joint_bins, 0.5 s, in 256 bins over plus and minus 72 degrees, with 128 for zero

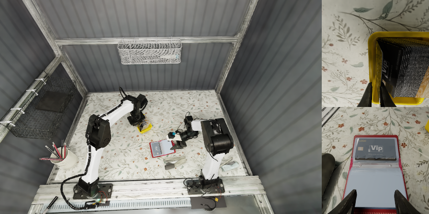R joints 7 105 50 -39 -52 -96, 245 -136 23, -16 77 -61, 98 20 0, 54. L joints -31 130 113 -74 -2 -60, 382 83 59, 1 3 -100, 48 -88 -2, 13. Camera -137 -67 886, 63 -1 -78, -4 -100 -1

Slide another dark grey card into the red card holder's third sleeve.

128 128 128 128 128 128 147 130 130 132 126 128 130 35
